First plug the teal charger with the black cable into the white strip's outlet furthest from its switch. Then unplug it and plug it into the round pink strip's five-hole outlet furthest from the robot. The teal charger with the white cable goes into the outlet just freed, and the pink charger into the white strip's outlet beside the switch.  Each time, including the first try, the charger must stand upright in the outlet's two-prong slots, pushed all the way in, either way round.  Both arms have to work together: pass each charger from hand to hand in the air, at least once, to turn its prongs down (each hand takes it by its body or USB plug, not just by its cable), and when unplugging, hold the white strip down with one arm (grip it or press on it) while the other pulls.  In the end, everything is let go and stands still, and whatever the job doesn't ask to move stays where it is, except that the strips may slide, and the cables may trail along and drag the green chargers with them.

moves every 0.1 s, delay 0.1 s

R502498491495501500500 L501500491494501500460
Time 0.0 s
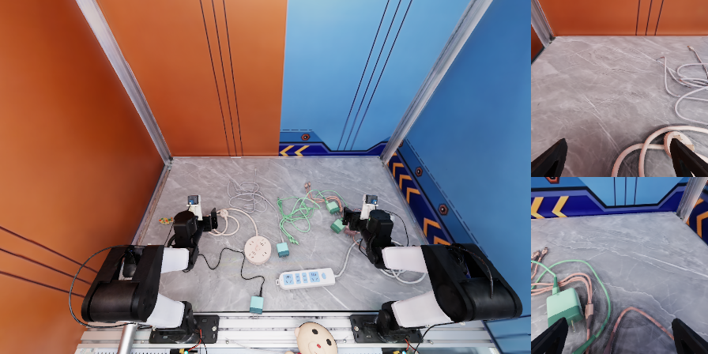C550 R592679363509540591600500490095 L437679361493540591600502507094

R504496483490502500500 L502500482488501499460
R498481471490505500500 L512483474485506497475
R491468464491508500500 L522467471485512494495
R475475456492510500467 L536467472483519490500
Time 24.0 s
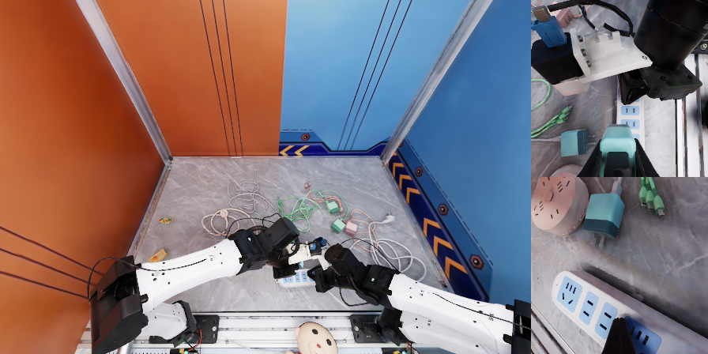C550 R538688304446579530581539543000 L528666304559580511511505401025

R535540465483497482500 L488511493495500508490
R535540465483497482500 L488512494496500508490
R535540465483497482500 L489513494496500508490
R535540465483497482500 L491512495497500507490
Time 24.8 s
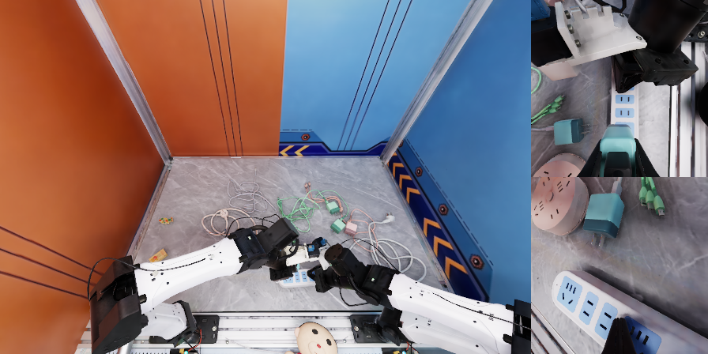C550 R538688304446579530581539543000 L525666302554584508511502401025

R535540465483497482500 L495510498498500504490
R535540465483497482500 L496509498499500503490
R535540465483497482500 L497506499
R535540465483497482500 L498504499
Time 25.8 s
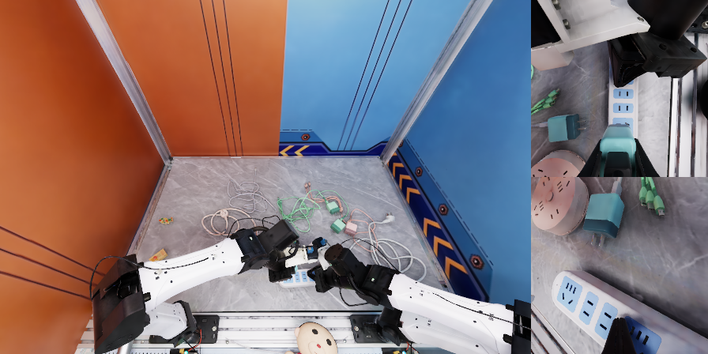C550 R538688304446579530581539543000 L524669302551586507511501401025

R535540465483497482500 L501498501
R535540465484497482500 L502497501
R535540465484497482500 L502497501
R535540465483497482500 L502497501
R535540465483497482500 L501497501
R535540465483497482500 L502497501
R535540465483497482500 L501498500
R535540465483497482500 L501498501
R535540465483497482500 L501498501
R535540465483497482500 L501498501
R527530474488497487500 L493492504499502501490
R518521482492498491500 L484487507498504503490
R510512489495499495500 L474474516497504503490
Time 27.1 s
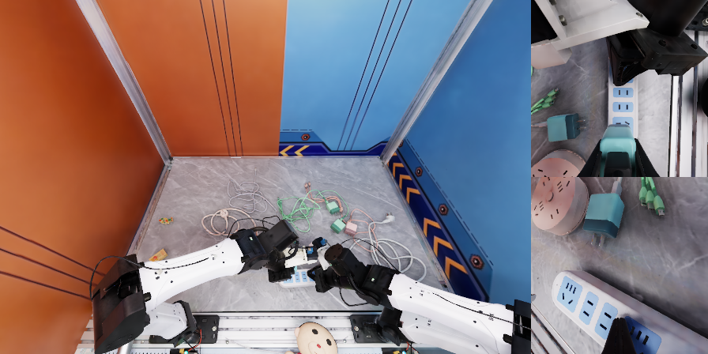C550 R538688304446579530581539543000 L523669303550586506510502400025

R504505495498499498500 L467463523496504502490
R500500500500500500500 L462453528495505501490
R494493505502500503500 L459449527494507501490
R507491494498498499500 L460449528495510501490
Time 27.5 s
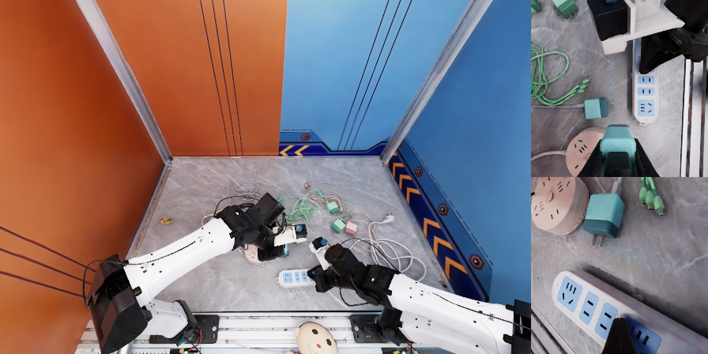C550 R538688304446579530581539543000 L514656315550586509512503401025

R520489482494497494500 L461455528495513501490
R533476485494501493500 L469485524496522501490
R540464493496506493500 L477508519497531500490
R540468517500516492540 L487538500495537501490
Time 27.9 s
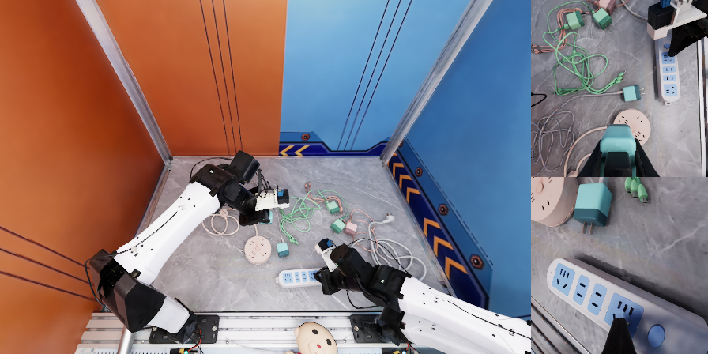C550 R544684302451582530584537539000 L503641331553585509503509400025

R539479531502523490540 L495552489495539501490
R540492538502528487540 L499557481494540501490
R541497541502530486523 L499559479494539500490
R541493545504531487515 L499556480493534500490
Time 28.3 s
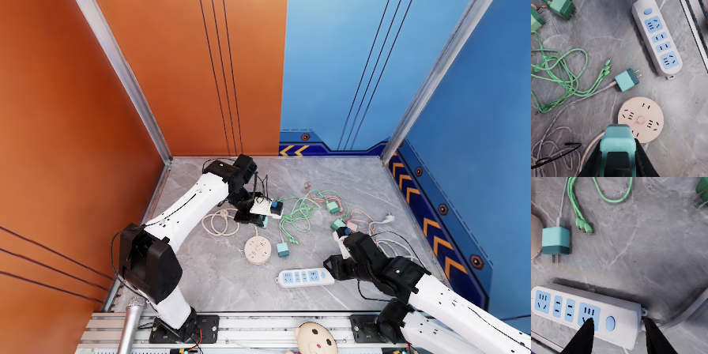C550 R557679311469586540595527517052 L500656332549587490468507406025

R540489548506532488500 L499552480492530500490
R539487549507532488500 L500539482492523500490
R539488549508532488500 L500531484492518500490
R535488546508530489500 L499522483491512500490
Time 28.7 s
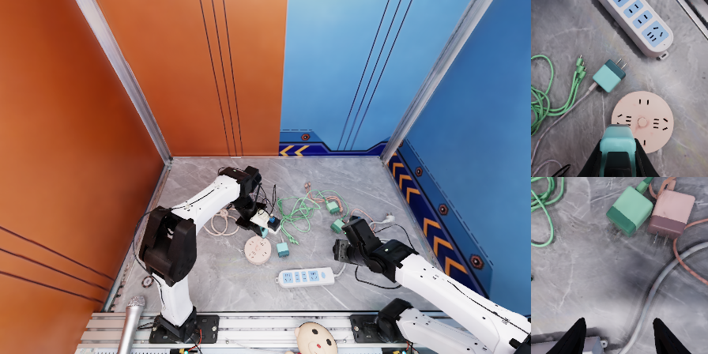C550 R571681324499589545598510484061 L500671331542587476443505418025

R532489543508527490500 L498516482490507501490
R523488536507521493500 L498511482490504501490
R518489531507516495500 L497509482490502502490
R511489523506511497500 L497508482490501502490
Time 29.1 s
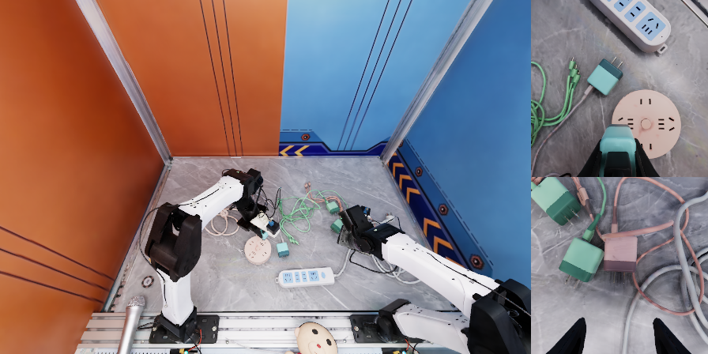C550 R580682334521587544592499460061 L500674331541587474437506423025

R506490518505507499500 L497508482489500502490
R502490513504504500500 L497508483489500502490
R500490511504503500500 L497507483489500502490
R500490510504502500500 L497506483490500502490
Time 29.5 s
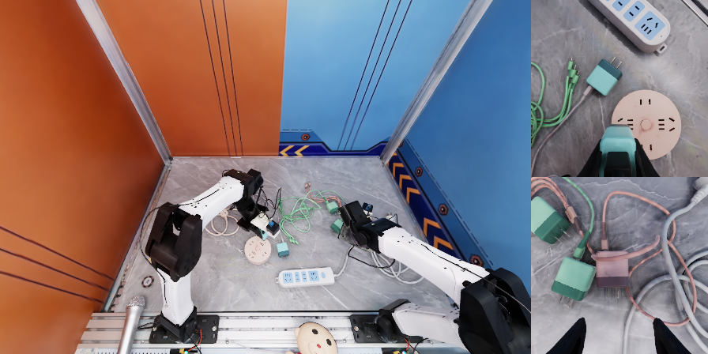C550 R582682337526586543589497454061 L500675330541587472437505423025

R499491509504501500500 L498502486492500501490
R499491509504501501500 L500499490495500500490
R499493508503501501500 L501498495497500499490
R499495506 L501499498
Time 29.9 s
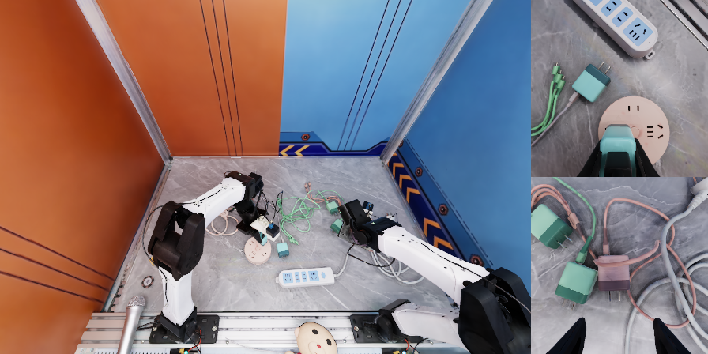C550 R582680338526585545588498453061 L499676327539585466436499423025

R500498503
hold
hold
hold
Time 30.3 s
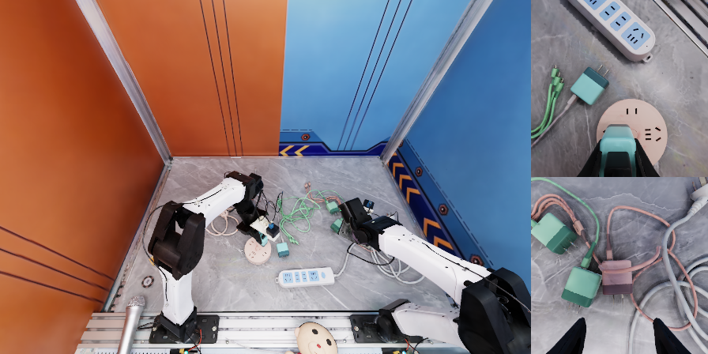C550 R582679340526585546588499452061 L499676326540585465436498423025

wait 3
L500502503501499500490
L501503504501498500490
L501506504
L501508504
L500509503
L500509503
L500509503
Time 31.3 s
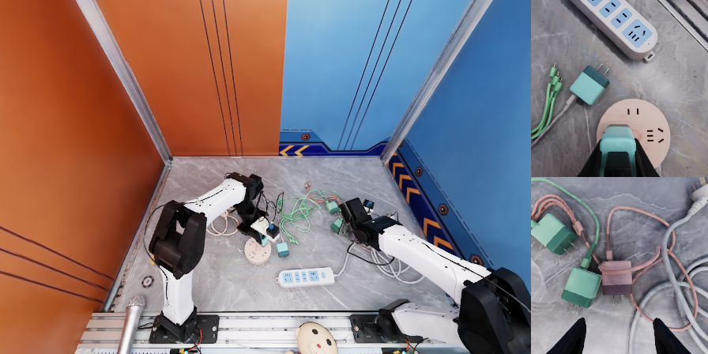C550 R582679340526585546588499452061 L499677326540585465436498423025

L501509503
L501510503
L501511503
L500511503
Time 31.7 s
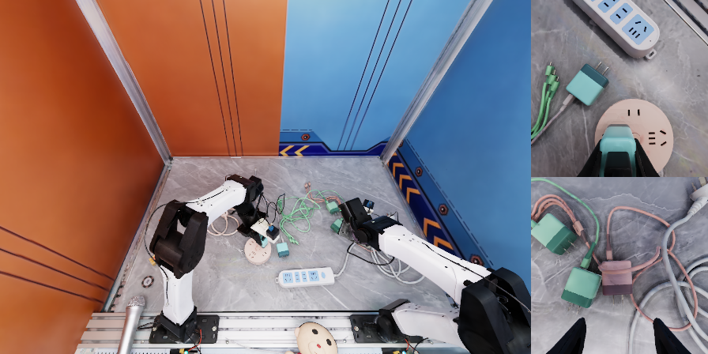C550 R582679340526585546588499452061 L499679326540585465436498423025

L499514503
L497518502500499502490
L496521501500500504490
L495524500500500506490
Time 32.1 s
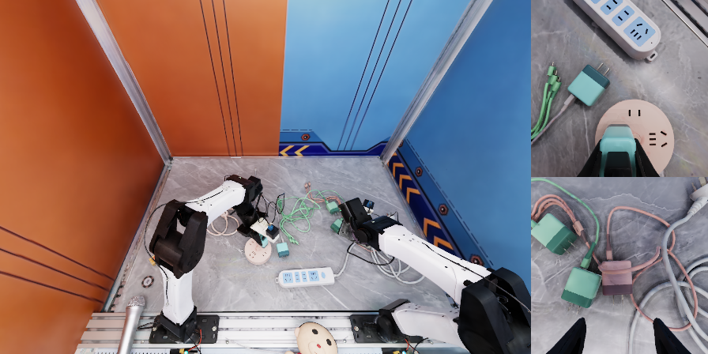C550 R582679340526585546588499452061 L500679326542584465437499422025

L494527499500501507490
L493530498500501508490
L492532498499501509490
L490535497499501510490
L489538497499502511490
L488541496499502512490
L487543496498502513490
L486545495498502513490
L485546495499503514490
L484549495498503515490
L484550495498503515490
L484550495498503515490
L484550495498503515490
L484550495498503515490
L484550495498503515490
L484550495498503515490
L484550495498503515490
L484550495498503515490
L484550495498503515490
L490533494497502510490
L495517494497501504490
L498504497498500501490
L501492500500499499490
L500492500
L499491501
L499490501501500501490
L499488502
L500487504
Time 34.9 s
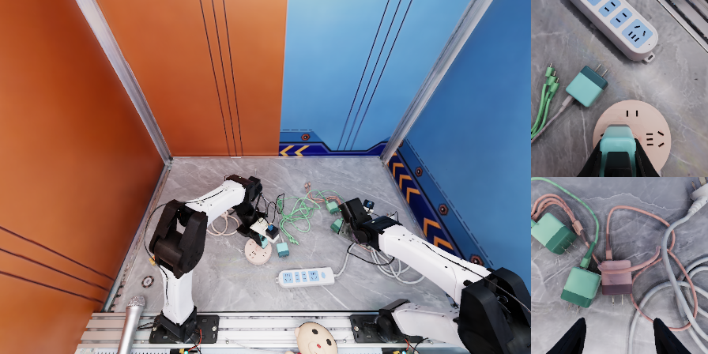C550 R582679339526585546588499452061 L499678326542583464437497422025

L499488504
L499490504
L499492504
L499493504
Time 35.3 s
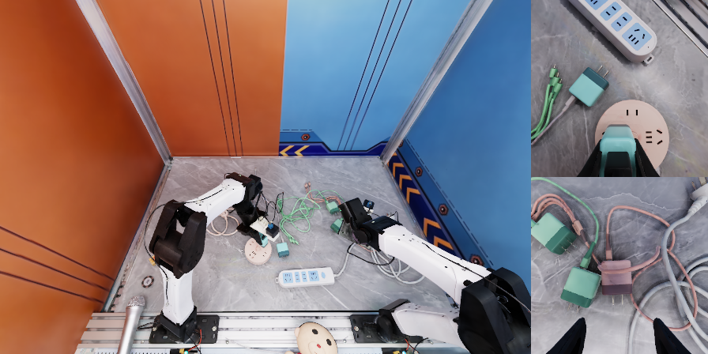C550 R582679339526585546588499452061 L499677326542583464437497422025

L500493504
L499494504
L499494504
L499495504
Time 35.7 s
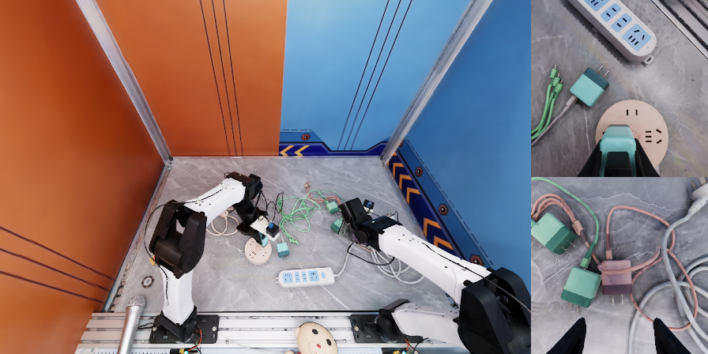C550 R582679339526585546588499452061 L500676326542583464437498422025

L499496502
L499498501
L499498501
L499498501
L499498501
L499499501
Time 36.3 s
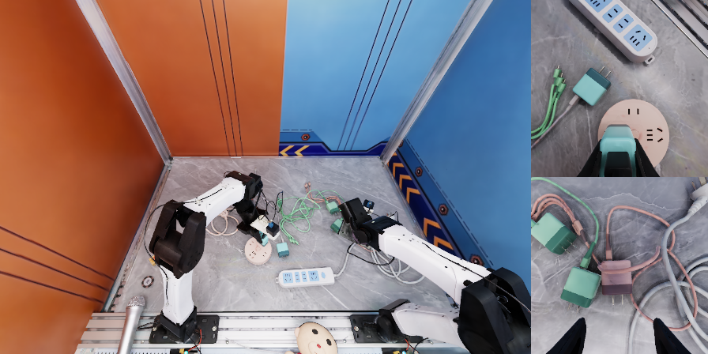C550 R582679339526585546588499452061 L500676327542584464437498422025

hold
hold
hold
L500498501
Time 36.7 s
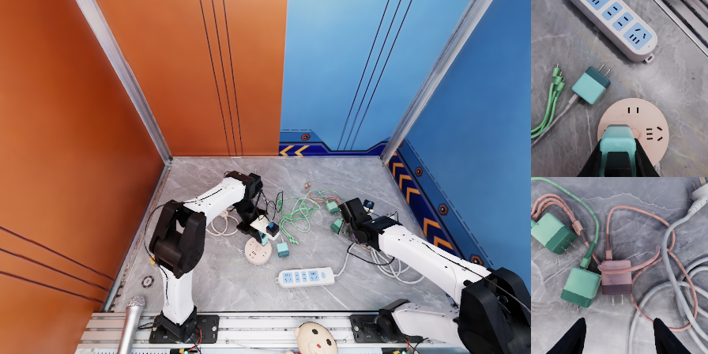C550 R582679339526585546588499452061 L499676327541584465437498422025

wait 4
L501502500
L502504501501499501490
L502506501
L501508501
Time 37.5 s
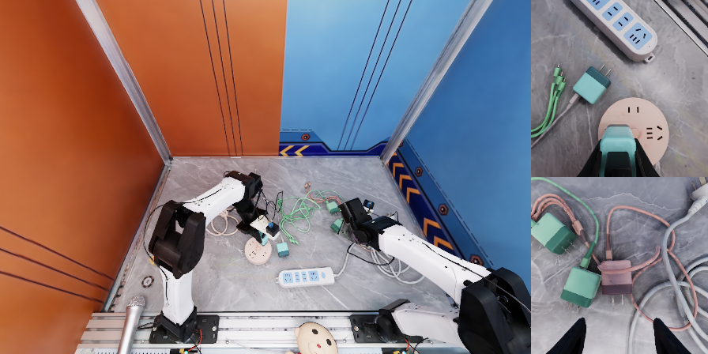C550 R582679339526585546588499452061 L499676327541584466437499422025

L501510500
L501511498
L500513497
L500514497
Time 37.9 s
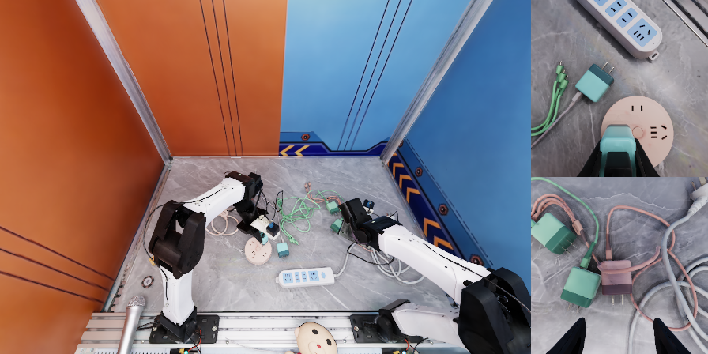C550 R582679339526585546588499452061 L500677328541585467438500422025

L500515497
L501516498
L500517497
L499519497
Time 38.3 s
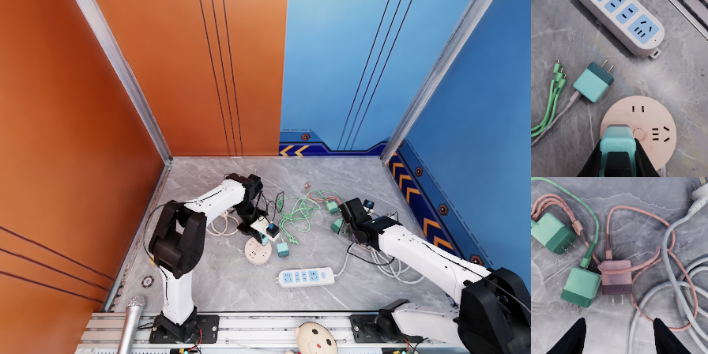C550 R582679339526585546588499452061 L500679328542585468438501422025

L498521496497500503490
L497522496497501504490
L496525495497501505490
L494528495497501507490
L493530494496501507490
L493532494496501508490
L491535493496502509490
L490538493496502510490
L489541492496502511490
L488544491495502512490
L487545490495502512490
L486547489494503513490
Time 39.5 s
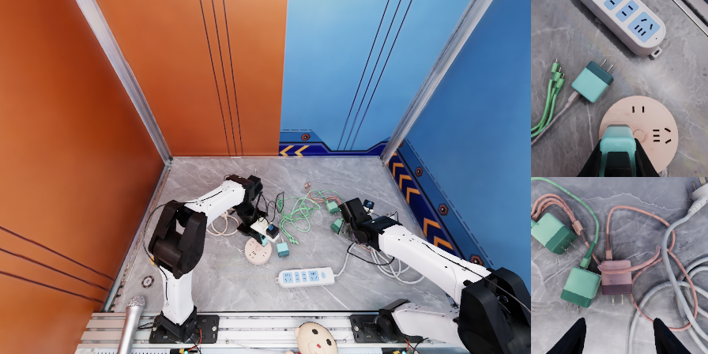C550 R582679339526585546588499452061 L499680327541585467438500422025

L486548490494503514490
L487541491495502512490
L488537491495502511490
L488537491495502511490
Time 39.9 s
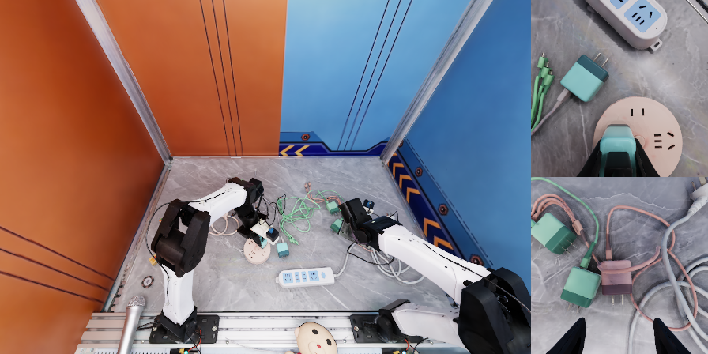C550 R582679339526585546588499452061 L499683327538586467437498423025

L488537491495502511490
L488537491495502511490
L488537491495502511490
L488537491495502511490
L488537491495502511490
L488537491494502511490
L487538491495502511490
L486540490495502512490
L485542490495503513490
L484544490495503514490
L483545489496504515490
L482547489496504516490
L482547489496504516490
L482547489496504516490
L481547489496504516490
L481547489496504516490
L481547489496504516490
L481547489496504516490
L481546489496504516490
L481546488495504516490
R499509500500498500500 L487533492497503512490
R499518500500496500500 L492520495498502507490
R499526500500496500500 L497507499500501503490
R499528502500497500500 L503494502501499498490
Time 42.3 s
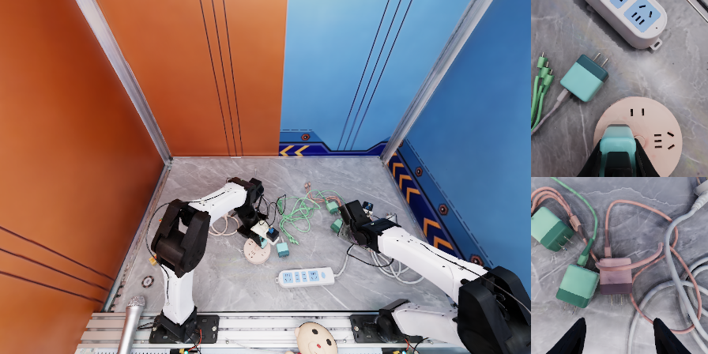C550 R583684338525586545589498454061 L499683327538586467436498423025

R498520508502498500500 L502495502501500499526
R498512511503498501500 L502496502501500499526
R500505515504498501500 L501496501501500500522
R503503516503499501500 L500499500
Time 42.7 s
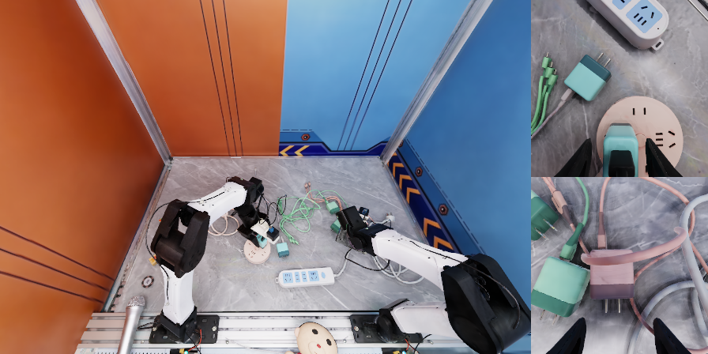C550 R583690339525586545589497455061 L499682328539587468436500423049

R504504516 L495490503
R504504516 L491480507
R503502517502498500500 L486470510
R501499518503498500500 L482468509
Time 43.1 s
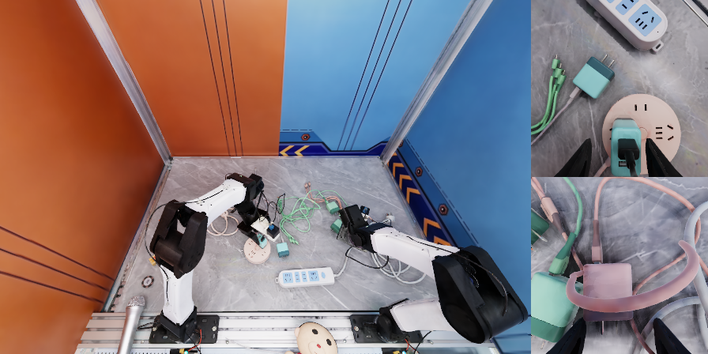C550 R586694342526586544589497454061 L499676331539587470436502423050

R500497519504498501500 L481473505497500501500
R499496517504498501500 L485484499496501502500
R499496514503498501500 L488489497496501502500
R498495513503498500500 L489490498496501502500
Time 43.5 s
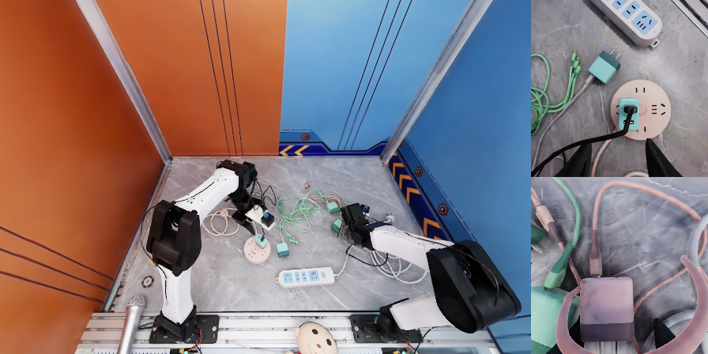C550 R586695344525586545589497454061 L495668334540587471437503423050

R499496513 L490490501497501502500
R499495513 L490492502497500501500
R499494513 L491497500496500502500
R499495512 L491500499495500502500
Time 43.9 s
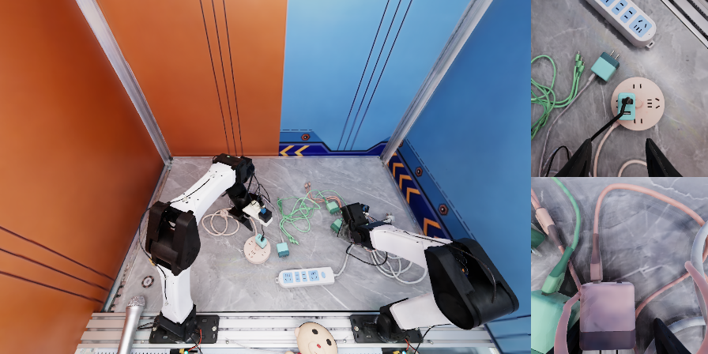C550 R587695345525586545589497455061 L493663334540587471436504423050

R498495512 L492501501496500502500
R498495512 L493501502496500502500
R498495511 L493503502496500502500
R498496510 L494506501495500502500
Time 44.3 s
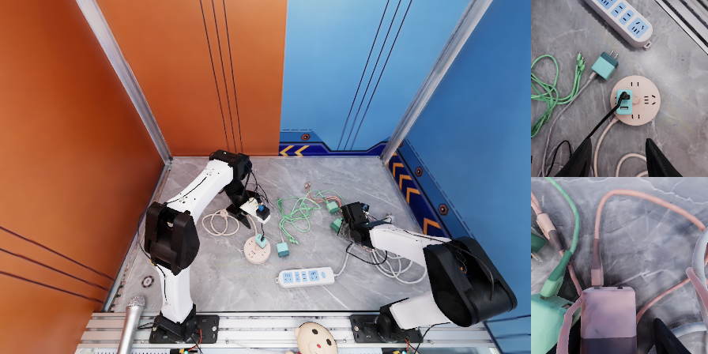C550 R587695346525585545589498455061 L492659335540587472436505423050

R498495509 L495510500495500502500
R498495508 L496512500495500502500
R498495508 L497513501495500502500
R498495508 L497513501495500502500
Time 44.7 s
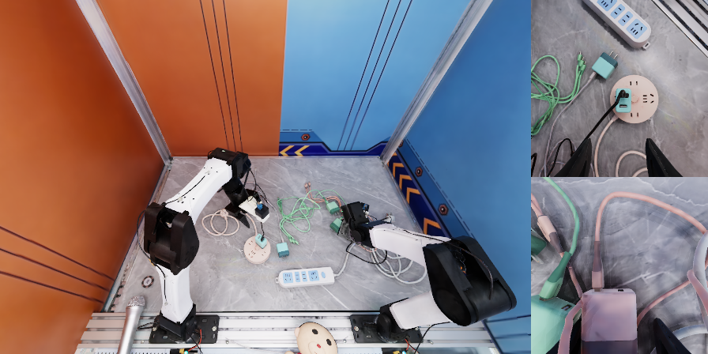C550 R587695346525585546589498455061 L491658335540587471436504423050

R498496507 L497513501495500502500
R498496506 L498512501496500502500
R499498503 L499507501
R499499502 L499503500
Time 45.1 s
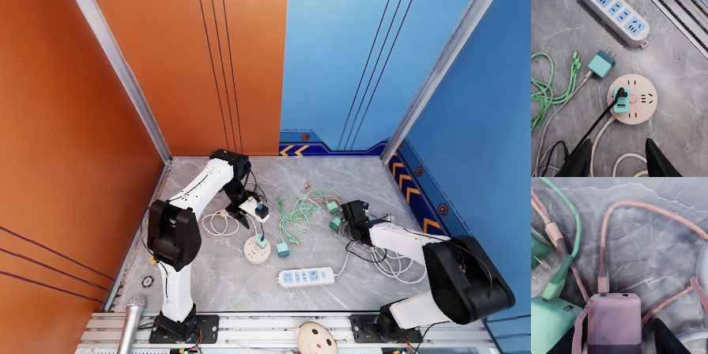C550 R587694348525585547590498456061 L491661335539586468436500423050

hold
hold
hold
R500500500500500501460
R500500500500500501460
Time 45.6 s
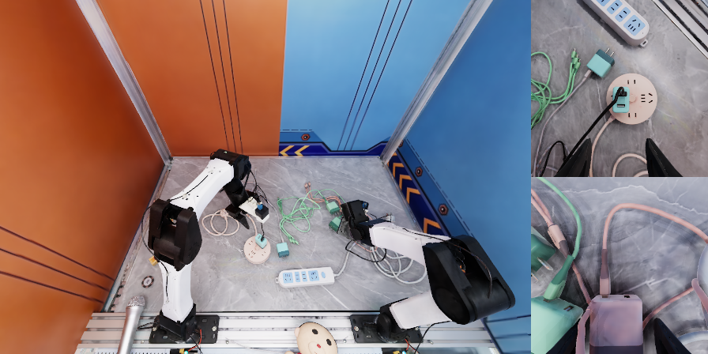C550 R586694348524585547590499456043 L491661335539586468436500423050

R500500500500500500460
R501500499499500500462
R501500499499500500462
R501500499499500500462
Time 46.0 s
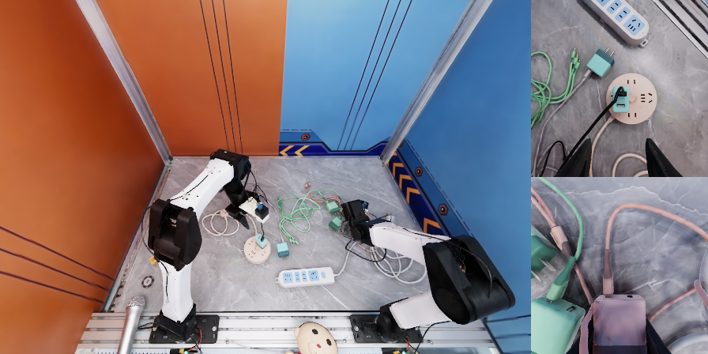C550 R586694349524585547590500456039 L491661335539586468436500423050

R500494487498502499490 L508498492495494501500
R498488476496504498490 L515496485490488501500
R491482459497505498490 L527494472483481502500
R485477448500506497490 L537492460478477501500
R475473447507499497490 L547488451475474500500
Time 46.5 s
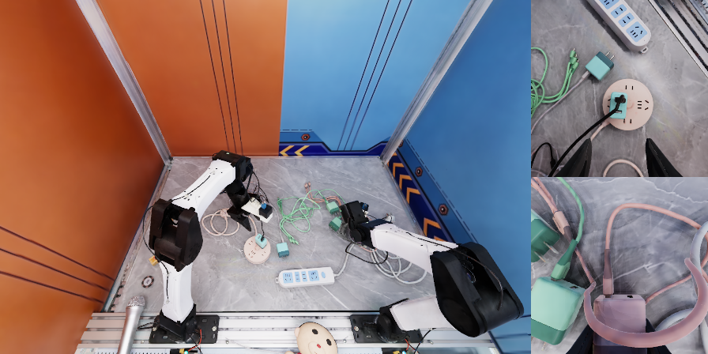C550 R583690343523586546590499456039 L493662332539585464445490417050

R471475447511493495490 L551481450475472499500
R472475461517488495490 L551476455476471498500
R474473477522486496490 L550476459474471498500
R478471489525486496490 L548478471473471499500
